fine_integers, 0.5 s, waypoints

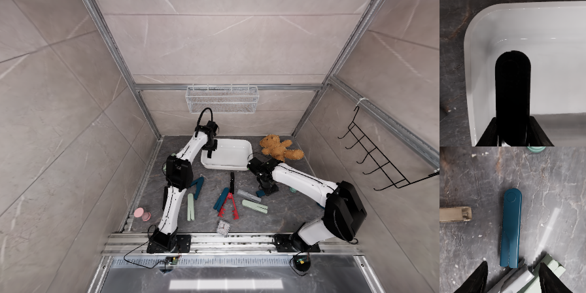R 243 -203 101, 11 -32 -94, -94 -34 1, 55. L 513 126 114, 32 -3 -95, -8 -100 0, 29. Camera -47 65 801, 64 0 -76, -1 -100 0
24260,-20287,10075,23823,-16621,4086,5531,51296,12615,11399,30847,-1282,5066,2940

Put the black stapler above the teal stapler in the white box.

25291,-21820,5145,23282,-17256,4066,5507,51068,12960,6784,30834,-1444,5054,0
